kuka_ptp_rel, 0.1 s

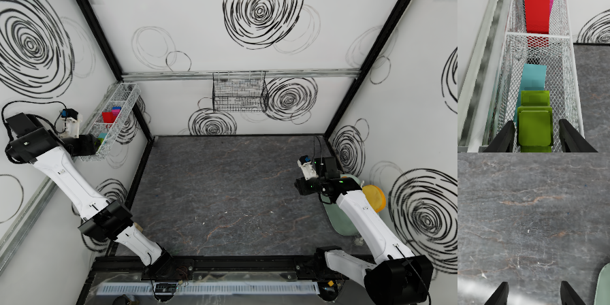R joints 7 65 55 -46 -4 -7, 290 -257 172, 54 14 -83, 26 -97 1, 50. L joints 49 109 144 -87 32 33, 335 550 393, 75 5 -66, 6 -100 0, 44. Camera -125 55 885, 64 0 -77, -1 -100 -1

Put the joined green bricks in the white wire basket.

R: GRIP(50.8)
L: GRIP(44.0)
